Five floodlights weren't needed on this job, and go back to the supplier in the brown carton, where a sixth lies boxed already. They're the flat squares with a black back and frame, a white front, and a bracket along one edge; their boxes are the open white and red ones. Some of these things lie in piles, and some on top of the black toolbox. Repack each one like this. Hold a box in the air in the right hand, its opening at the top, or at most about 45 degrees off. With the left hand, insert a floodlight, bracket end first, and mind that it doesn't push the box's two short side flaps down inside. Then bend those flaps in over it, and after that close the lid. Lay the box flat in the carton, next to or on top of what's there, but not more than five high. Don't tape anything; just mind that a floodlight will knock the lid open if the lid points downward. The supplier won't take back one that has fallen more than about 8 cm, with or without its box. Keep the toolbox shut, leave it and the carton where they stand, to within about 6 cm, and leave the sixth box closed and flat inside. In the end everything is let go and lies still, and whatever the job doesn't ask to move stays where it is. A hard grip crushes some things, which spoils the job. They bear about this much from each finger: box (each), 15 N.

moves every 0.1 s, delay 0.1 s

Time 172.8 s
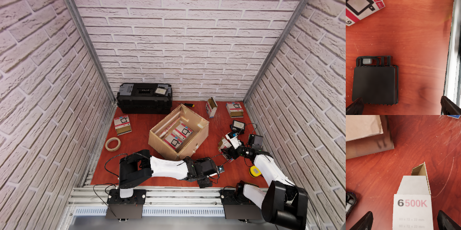C552 R587704350460573555582502557075 L552708314552582524516518403092

R512508490490501491500
R511510489490501491500
R511509491490501491500
R510506495493501492500
R510506496494501493500
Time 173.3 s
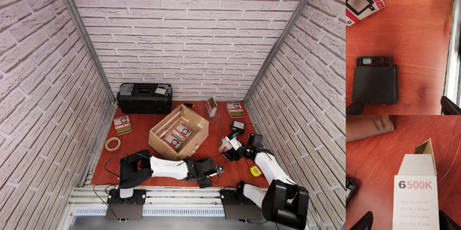C552 R590706347466581547583502556075 L552708314552582524516518403092

R509506495494500493500
R509506495493500493500
R509505496493500493500
R508504498495500494500
R507502499497500495500
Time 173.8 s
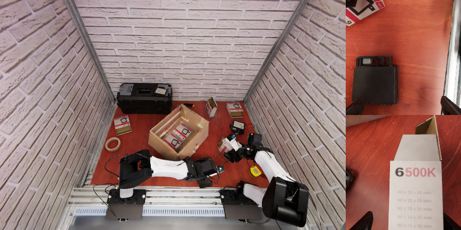C552 R592709344470586541583502556075 L552708314552582524516518403092

R506501500498500496500
R505500501499500496476
R505499502499501496476
R505499502499501497487
R504499502
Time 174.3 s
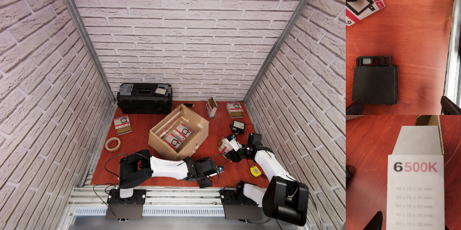C552 R593709344472587540583501556052 L552708314552582524516518403092

R502500501
hold
hold
hold
hold
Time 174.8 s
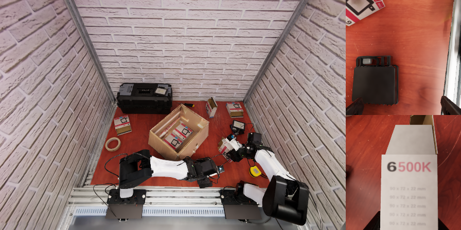C552 R593709344473588539583500556052 L552708314552582524516518403092

hold
R500500500500500500483
R500500500500500500483
R500500500500500500491
hold
hold
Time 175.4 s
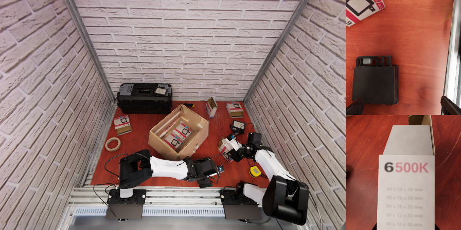C552 R593709344473588539583500556038 L552708314552582524516518403092

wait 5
L497501510
L493502519
L491502524
L492501526
L496497521501502497500
L500495512501503497500
L502494510500503497500
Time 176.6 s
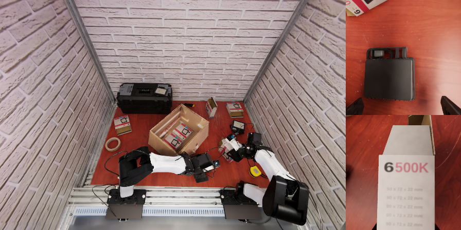C552 R593709344473588539583500556038 L548711321550584524516518403092

L503492510501502496500
L502492512501501496500
L502493513501501496500
L502493512501501496500
L501494512501501496500
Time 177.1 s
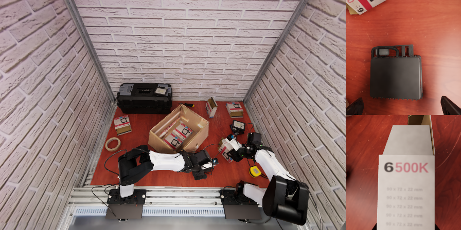C552 R593709344473588539583500556038 L547711325550583523515518403092

L502494509501501496500
L503493507501501497500
L503493505501500497500
L504493505501500497500
L504492505501500497500
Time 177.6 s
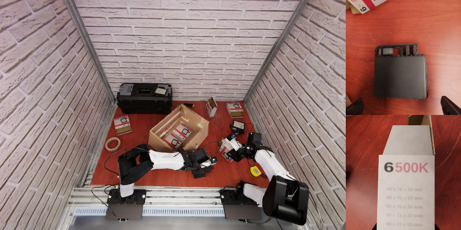C552 R593709344473588539583500556038 L546711326551583522514517403092

L504493505501500497500
L504493505501500497500
L504493504501500497500
L503494502
L503494501
L502495500
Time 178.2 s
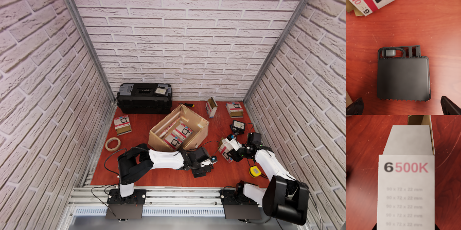C552 R593709344473588539583500556037 L547710327552582523515518403092

L501496500
L501496500
L501496500
L501496500
L501497500
hold
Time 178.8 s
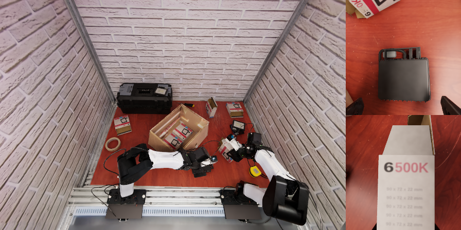C552 R593709344473588539583500556037 L547709327553582523515518403092

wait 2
L500505500
L500511500
L500511500
L498516500
L496522499499499503500
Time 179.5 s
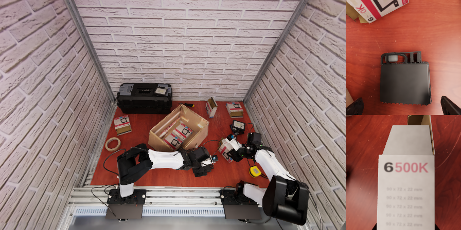C552 R593709344473588539583500556037 L549708327555580524515518403092

L494526498499499504500
L494525498499499504500
L493528498498499505500
L493529498498499505500
L493530498499499505500
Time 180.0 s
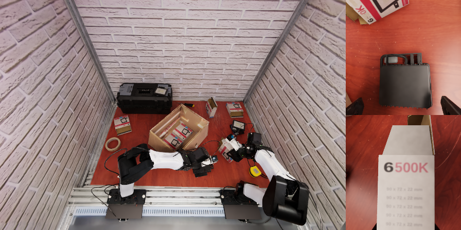C552 R593709344473588539583500556037 L549710328556579524515519403092

L492530498499499505500
L493527498499499505500
L493523498499499504500
L493521498499499504500
L493521498499499505500
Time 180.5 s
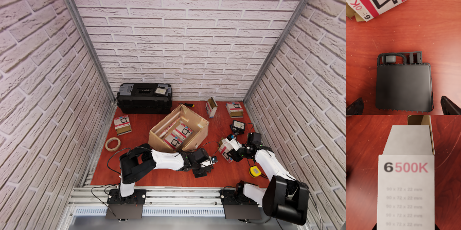C552 R593709344473588539583500556037 L549712328556579524515519403092

L493520498499499505500
L492520498499499505500
L493518498499499505500
L494513498499499504500
L497506500
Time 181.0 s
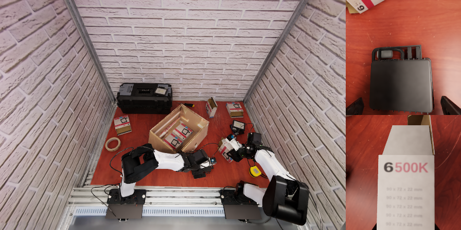C552 R593709344473588539583500556037 L548717327553582523515518403092

L498501500
hold
L498501502
L498501505
L498501507
L498501508
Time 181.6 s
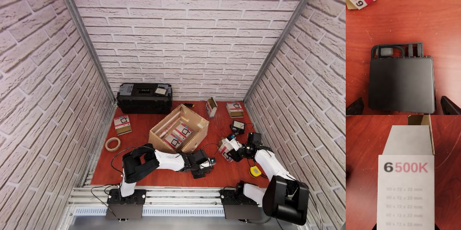C552 R593709344473588539583500556037 L547717328552582524516518403092

L498501506
L499500506
L499499505
L499499505
L499499505
L499499505
L499499505
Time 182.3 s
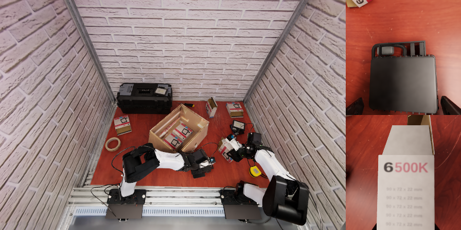C552 R593709344473588539583500556037 L547718328553582523515517403092

L499499505
L500498504
L501498503
L501498503
L502497503
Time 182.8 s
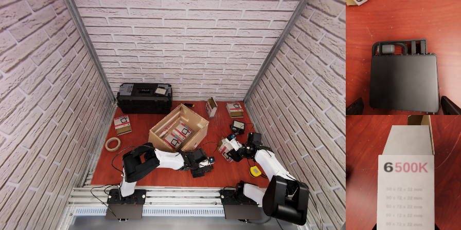C552 R593709344473588539583500556037 L546718329552582522515517403092

L502497503
L502497502
L502497502
L502497502
L502497502
L502497502
L502498502
L502498502
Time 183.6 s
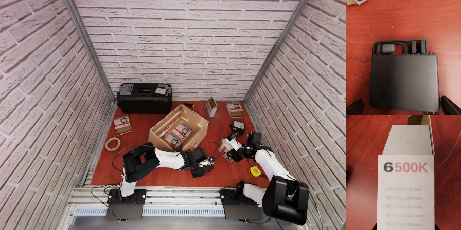C552 R593709344473588539583500556037 L546718329552583523515517403092

L502498501
L502498501
L502498501
L501498500
L501498500
L501501500497500498500
L501503501494500498500
L501505501492500497500
L502507499490501497500
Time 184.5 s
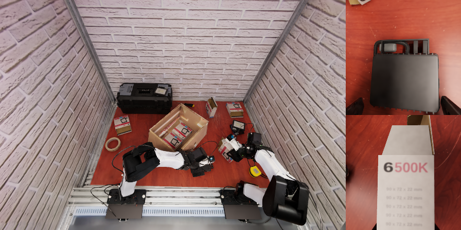C552 R593709344473588539583500556037 L547718331552582522516516403092

L501510496488501498500
L500513493486501498500
L499513491486501498500
L498512489488501499500
L498510488490502500500
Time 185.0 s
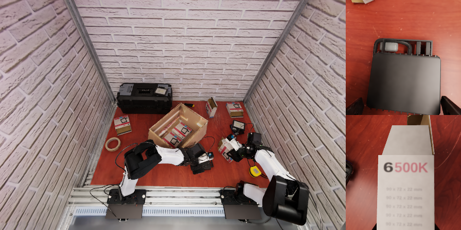C552 R593709344473588539583500556037 L547719333555582517518508402092

L498510488492502501500
L497510487492502501500
L497511487492502501500
L497510487492502501500
L496510488493502501500
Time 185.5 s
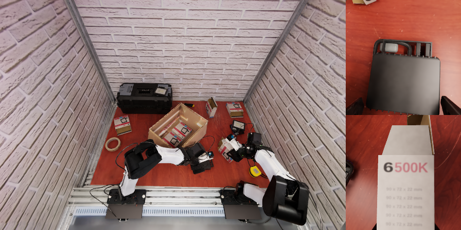C552 R593709344473588539583500556037 L548719333556582515518506402092

L496510489494502502500
L495511491495502502500
L494510493497501503500
L494509495498501503500
L494506497
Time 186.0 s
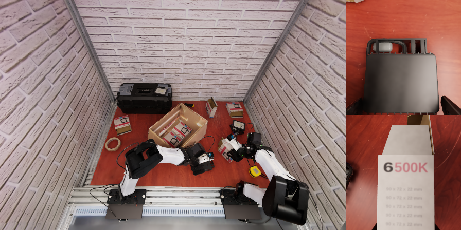C552 R593709344473588539583500556037 L548720330557582510516501401092

L494505498
L494505498500500502460
L495504498500500502460
L496504499500500502460
L496504499500500502460
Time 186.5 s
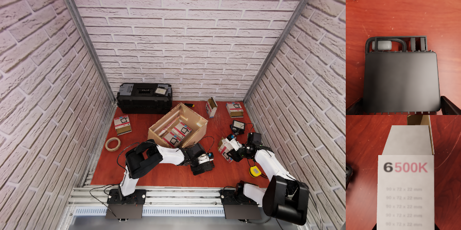C552 R593709344473588539583500556037 L548721330557582510516501401090

L496504499500500502460
L496504499
L496504499
L496504499
L496504499
L496503499
L496504499
L496504499
L496504499
R500494500 L497502497
R500488500 L498500495
R495474505505502504500 L500496491
R491463508510504508500 L503492487
R483458513516506516500 L504484478
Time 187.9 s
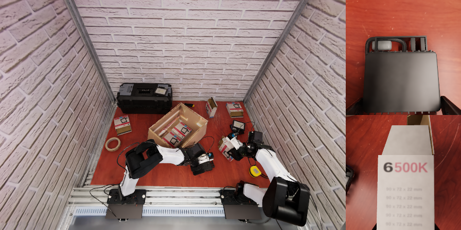C552 R593702346472584546584498554037 L548721330556582510517501401090

R477457517520507522500 L506475469
R473456521521504527500 L506464459
R470455524522501530500 L507454456501501500490
R465453520521496532500 L502434462508504500490
R462449516521492532500 L498414469514506499490
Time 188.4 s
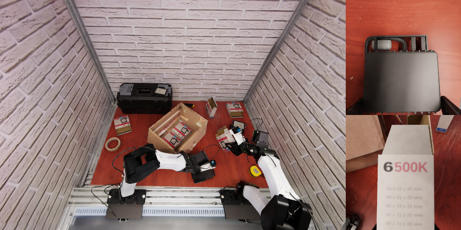C552 R585688353456563564586508551037 L545718314547588505513499401090

R456447505520487530500 L491398476519509497490
R452446496519483527500 L486390479522511496490
R450451483516479523500 L473395482523512498490
R451455475512478520500 L462404483524513500490
R452460470509476517500 L452412486524513502490
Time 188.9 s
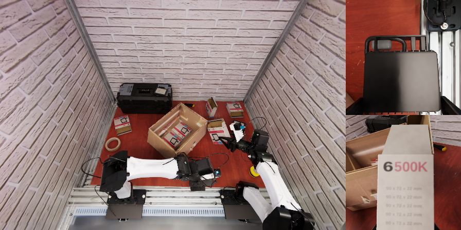C552 R568670352429532563570520568037 L537688303545588515497518402090

R453463468507475515500 L445415488524513502490
R454466467505475514500 L439418493523514501490
R455466467505475513500 L435421498523514499490
R456465467505475513500 L436419502525517495490
R457465467504475512500 L439416502526520492490
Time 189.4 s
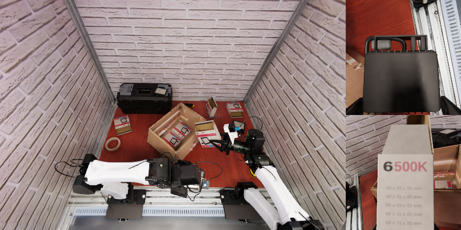C552 R548658339408515537540525588037 L514665297542587526476538411090

R457473468504475511500 L469414500524524482490
R457480468504475510500 L495414499522526475490
R461499473504478508500 L513425511526524478490
R465515476504481506500 L522430520532521483490
R472530480504486505500 L514445532534514494490
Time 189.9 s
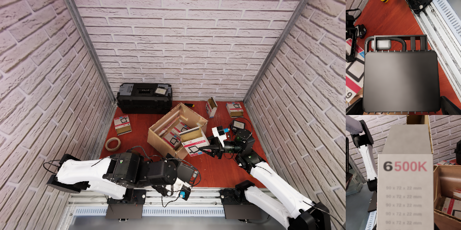C552 R531655326400505504505527596037 L508646298559575529455561434090

R476533484504489504500 L504457540536506503490
R480534487506491505500 L490469543535501511490
R482530489508493506500 L479476543534497517490
R487524493508495506500 L470476543532496521490
R492517495508498506500 L465474543531496524490
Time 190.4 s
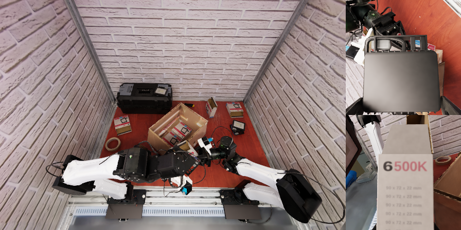C552 R522675320401507487490533594037 L506644311542574552434565461090

R497502499509500507500 L467472537527497521490
R499495499508501506500 L470471530524498517490
R501492500506502505500 L479471520518499508490
R501495500504502503500 L486471513514499501490
R501497500503502502500 L491471509510499495490
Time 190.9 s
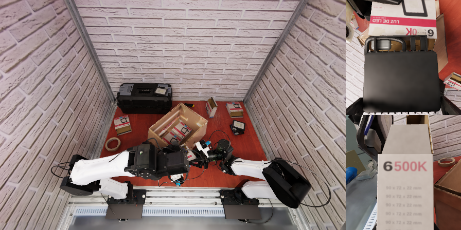C552 R520676320401503486487526596037 L498644320521572567418549472090

L494472507508499493490
L496472506508499492490
L496472506507499491490
L496476505506499492490
L496484503505499494490
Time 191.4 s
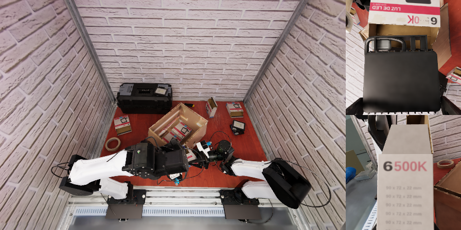C552 R521676320401502487488524596037 L497639321522568570419553475090

L499490501503499496490
L501496501
L503499500
L503501499
L503502499
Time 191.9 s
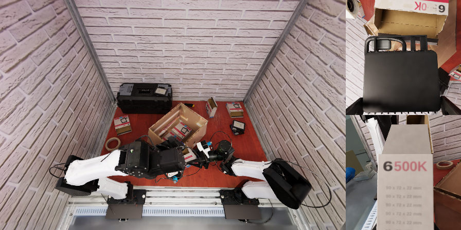C552 R521676320401502488488524596037 L496637322523565572421556476090

L503502499
L503501499
L502502499
L502502500
hold
hold
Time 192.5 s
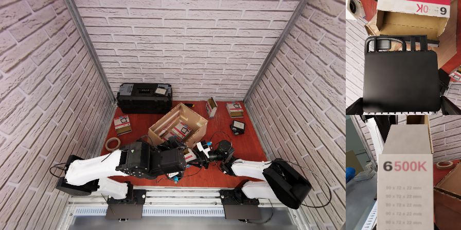C552 R521676320401502488488524596037 L497637322524565572421557475090

hold
hold
L499507503498502497490
L499512506497503495490
L499514506497504494490
L500510505497505494490
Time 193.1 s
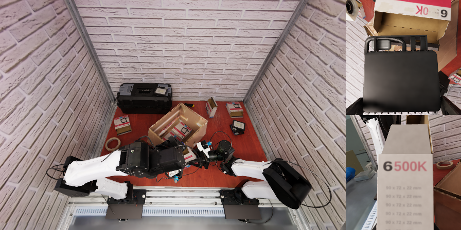C552 R521676320401502488488524596037 L496640324525565571423558474090

L505505501498505495490
L507505501498505497490
L507506501499504498490
L505508503499503498490
L504508504499503498490
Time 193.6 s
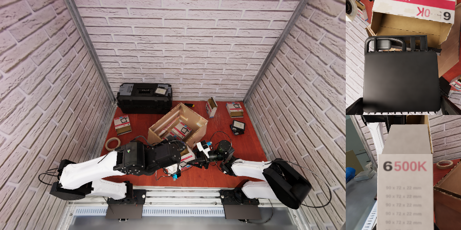C552 R521676320401502488489524596037 L497643325529565570425561474090

L503506503499503498490
L503503501500503498490
L503502499500503499490
L502501499500503499490
hold
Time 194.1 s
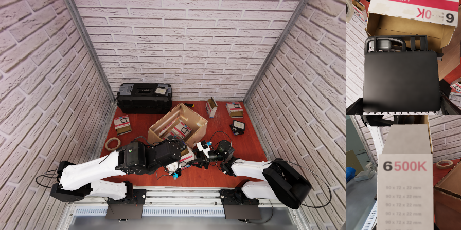C552 R521676320401502488489524596037 L497644327530565570425562475090

hold
L500501498
hold
hold
hold
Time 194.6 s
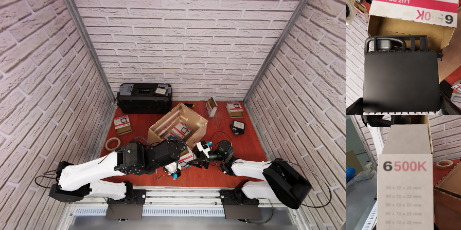C552 R521676320401502488489524596037 L497644326532565569425562476090

hold
hold
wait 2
L502504500
L504507500
L505510499
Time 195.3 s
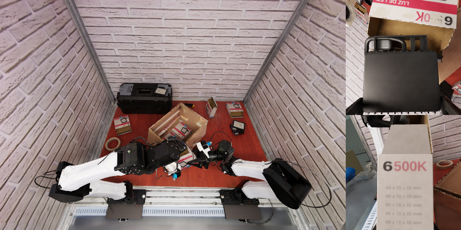C552 R521676320401502488489524596037 L498646326532565569425561476090

L506509499
L501508498
L495506498
L491505497500499497490
L489503496500498497490
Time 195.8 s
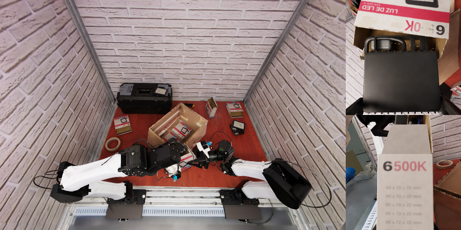C552 R521676320401502488489524596037 L497650326531566569424561476090

L496501498500500502490
L503500499499501506490
L507500500499502511490
L508498500499503513490
L506496499499504514490
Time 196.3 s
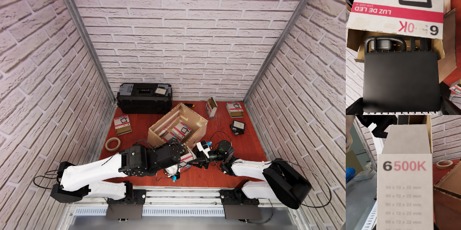C552 R521676320401502488489524596037 L498651326528568568421556476090

L505496499499504514490
L505495499499504511490
L506494500499503508490
L507492500499502506490
L509491501499501504490
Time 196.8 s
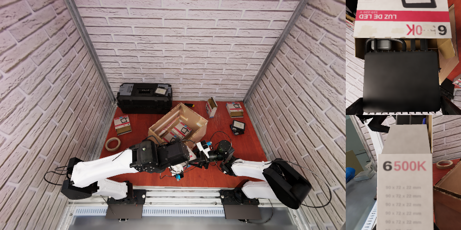C552 R521676320401502488489524596037 L502648327523571567415548478090

L503496499500501504490
L496500497500501503490
L494502497500501503490
L491503497500501503490
L489505496500501503490
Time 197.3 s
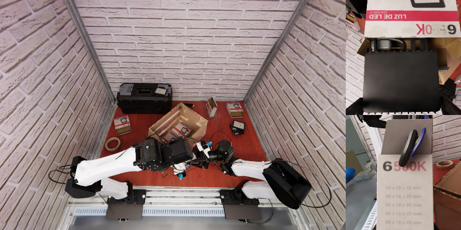C552 R521676320401502488489524596037 L504648327523571566415548478090

L490504496
L493502497
L496500498
L497501498
L497501498
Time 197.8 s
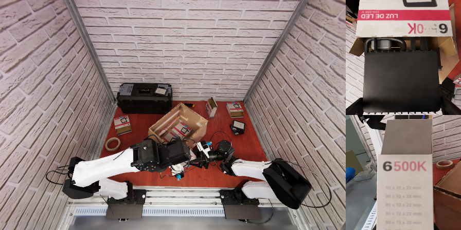C552 R521676320401502488489524596037 L502648327523571566415547478090

L497501498
L497501498
L497501498
L497501499
L498500499
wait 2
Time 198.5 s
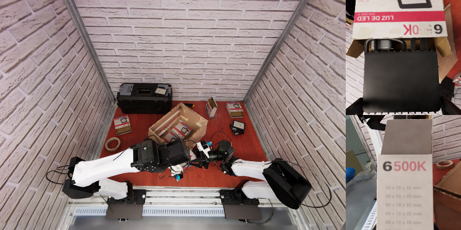C552 R521676320401502488489524596037 L501649326522572566413545479090

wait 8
L503502501
L505504500
L508507500
L510510500
L513515500
L515519499
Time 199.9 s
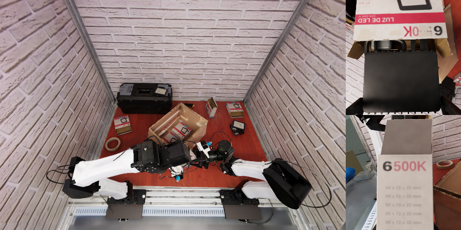C552 R521676320401502488489524596037 L503650326522572566413546480090

L516521498
L515519498
L513517499
L510512500
L509512500
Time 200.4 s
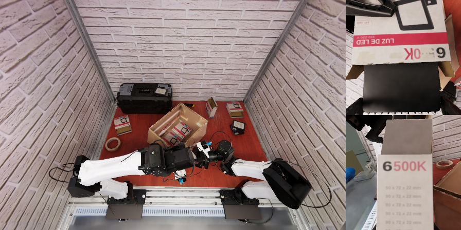C552 R521676320401502488489524596037 L506655325522572566413545480090

L508512499
L508514498
L508515498
L508514499
L507511500
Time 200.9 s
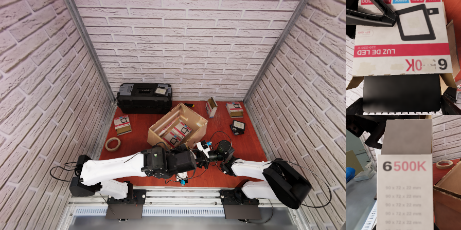C552 R521676320401502488489524596037 L507657324522572566413546480090

L505509501
L504508501
L503508500
L503507500
L503507500
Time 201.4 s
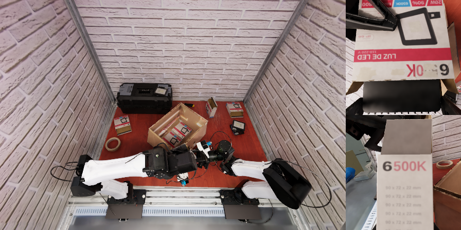C552 R521676320401502488489524596037 L508658324523571566414546480090

L503506501
L502504501
L501502500
hold
hold
